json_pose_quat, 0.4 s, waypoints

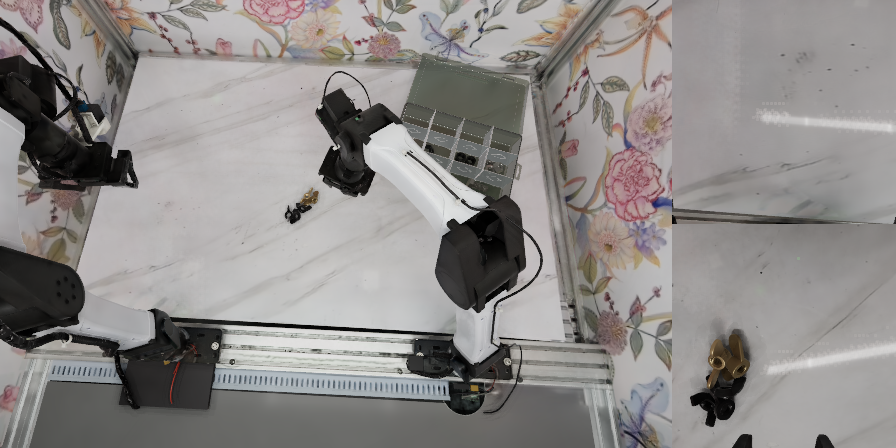R 341 -29 101, 3 20 -98, -33 -92 -19, 30. L 280 403 198, -1 0 -100, 10 -100 0, 95. Camera 30 -35 792, 31 1 -95, 5 -100 0
{"right": {"position": [0.341, -0.029, 0.101], "rotation": [0.099, -0.981, 0.167, 0.003], "gripper": 0.030}, "left": {"position": [0.280, 0.403, 0.198], "rotation": [0.001, 0.999, 0.049, -0.006], "gripper": 0.095}}

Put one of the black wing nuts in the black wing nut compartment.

{"right": {"position": [0.296, 0.061, 0.083], "rotation": [0.127, -0.976, 0.176, -0.019], "gripper": 0.032}, "left": {"position": [0.280, 0.402, 0.198]}}
